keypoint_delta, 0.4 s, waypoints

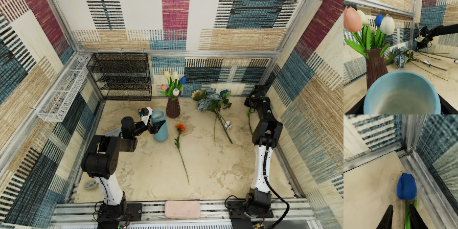R 561 842 767, 28 76 59, 90 1 -44, 23. L -70 695 536, 81 0 58, 58 -1 -81, 77. Camera 884, 0 78 62, 100 0 0

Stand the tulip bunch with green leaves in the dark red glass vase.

R504523499504507490495507494 L500500500475501534524500466
